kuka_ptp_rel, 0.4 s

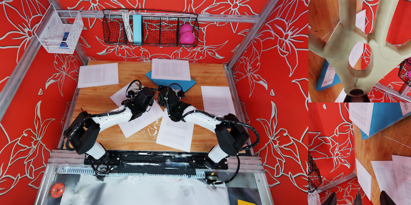R joints 46 95 57 9 21 109, 376 -12 173, 83 31 -46, -47 -3 -88, 51. L joints -44 91 54 6 -25 -110, 372 42 176, 86 -24 -45, 47 -1 88, 15. Camera -121 23 939, 47 0 -88, 3 -100 2

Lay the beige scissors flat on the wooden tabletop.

R: PTP_REL {A1 -0.04, A2 0.96, A3 0.59, A4 0.36, A5 -0.04, A6 -0.01}
R: GRIP(50.5)
L: PTP_REL {A1 0.00, A2 0.00, A3 0.00, A4 -0.01, A5 0.08, A6 0.00}
L: GRIP(0.5)
